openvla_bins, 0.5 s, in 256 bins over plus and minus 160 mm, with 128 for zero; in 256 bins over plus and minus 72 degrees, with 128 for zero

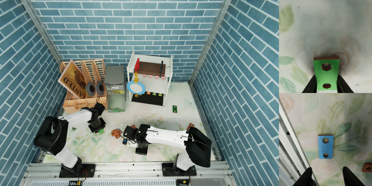R 17 345 785, 0 63 77, 16 -76 62, 54. L -286 268 919, 0 63 77, 76 -50 41, 34. Camera 894, 1 -64 -77

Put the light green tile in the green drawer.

129 129 127 128 128 128 150 149 60 100 136 108 101 77
